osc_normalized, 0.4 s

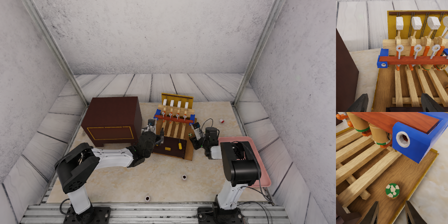R 407 -221 52, 71 40 -57, 49 -87 -1, 38. L 393 3 159, 94 -20 -28, -20 -98 1, 72. Camera -129 -73 881, 67 1 -74, 0 -100 -1

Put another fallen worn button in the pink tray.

[0.088, 0.069, -0.105, 0.007, 0.002, 0.002, 0.18, 0.000, 0.000, 0.000, 0.000, 0.000, 0.000, -0.57]
